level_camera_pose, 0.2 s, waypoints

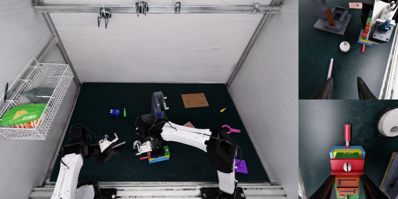R 38 810 317, -1 100 1, -20 -1 98, 50. L -168 754 309, 67 64 38, 49 1 -87, 46. Camera 877, 1 77 64, 100 -1 0
R510703329499600501480499598050 L458688327567564538549501413046

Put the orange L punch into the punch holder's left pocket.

R512694329498600500480500598050 L458689327567564537548500413046
